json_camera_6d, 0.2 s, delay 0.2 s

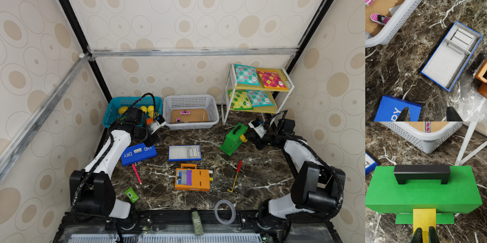R 351 84 869, -56 -5 83, 70 -56 45, 8. L -125 81 823, 51 21 83, 59 62 -52, 37. Camera 875, 0 -64 -77
{"right": {"position": [0.351, 0.084, 0.869], "rotation": [-0.442, -0.827, -0.347, 0.698, -0.560, 0.446], "gripper": 0.008}, "left": {"position": [-0.125, 0.081, 0.823], "rotation": [0.626, -0.756, -0.189, 0.591, 0.619, -0.518], "gripper": 0.037}}

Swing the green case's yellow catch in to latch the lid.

{"right": {"position": [0.349, 0.109, 0.902], "rotation": [-0.436, -0.839, -0.326, 0.711, -0.543, 0.447], "gripper": 0.007}, "left": {"position": [-0.125, 0.081, 0.823], "rotation": [0.627, -0.756, -0.190, 0.590, 0.619, -0.518], "gripper": 0.037}}
